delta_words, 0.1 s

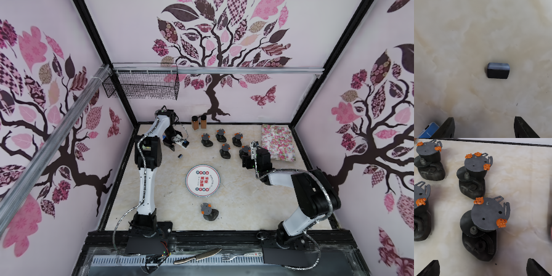R 257 825 534, -14 57 81, 99 2 16, 81. L -183 831 613, 15 99 -3, -52 5 -85, 56. Camera 903, 1 78 63, 100 -1 0

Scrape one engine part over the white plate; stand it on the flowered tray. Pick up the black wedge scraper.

R left 3 up 1 away 4 ccw 1 close 1 L left 2 down 2 near 13 tipnear 3 cw 1 close 1
